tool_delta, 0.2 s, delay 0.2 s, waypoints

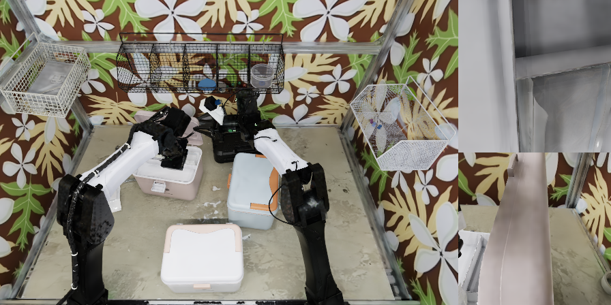R -101 629 621, -96 22 17, 15 -13 98, 38. L -163 728 549, 7 93 36, 18 -36 91, 1. Camera 876, 0 78 63, 100 0 0

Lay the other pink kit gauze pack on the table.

R501499500500500500499 L501499500500501500499
